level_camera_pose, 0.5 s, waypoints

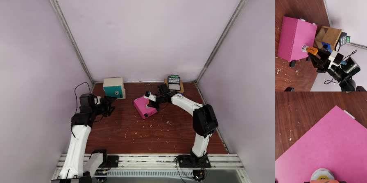R 79 751 499, -68 71 19, 28 0 96, 29. L -159 584 393, 57 48 67, 25 -88 41, 69. Camera 873, -1 77 64, 100 2 0
R520688375432571519528500596029 L460646348557548567525412541069

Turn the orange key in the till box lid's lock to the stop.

R520688375432571519528500596000 L459644351555545570526411537070
